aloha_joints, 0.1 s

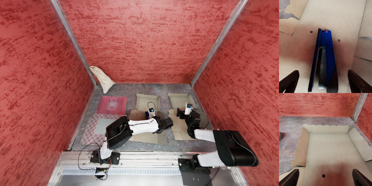R joints 4 90 21 49 5 0, 389 -296 84, 94 -2 -35, -1 -100 5, 88. L joints -64 116 83 -50 -40 -78, 271 -7 67, 61 19 -77, 29 -96 -1, 83. Camera -43 67 800, 63 4 -77, 8 -100 1
[-1.119, 2.018, 1.450, -0.876, -0.691, -1.365, 0.94, 0.065, 1.576, 0.360, 0.858, 0.082, -0.007, 1.00]

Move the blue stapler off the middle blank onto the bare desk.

[-1.091, 2.032, 1.401, -0.769, -0.692, -1.303, 0.93, 0.065, 1.576, 0.360, 0.858, 0.082, -0.007, 1.00]
